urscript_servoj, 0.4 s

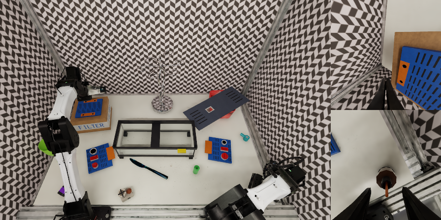R joints -64 56 32 -53 -9 -34, 99 -451 70, 23 -13 -96, -50 -87 0, 65. L joints 10 133 130 -50 1 91, 586 402 176, 60 8 -79, -79 -11 -61, 0. Camera -119 -37 889, 63 0 -78, 0 -100 -1
servoj([-1.1205, 0.9752, 0.5608, -0.9281, -0.1585, -0.5851]) # right
rq_move(82) # right
servoj([0.1689, 2.3131, 2.2742, -0.8686, 0.0260, 1.5949]) # left
rq_move(255) # left

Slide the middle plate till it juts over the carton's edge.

rq_move(80) # right
servoj([0.1808, 2.3364, 2.2458, -0.8096, 0.0303, 1.6149]) # left
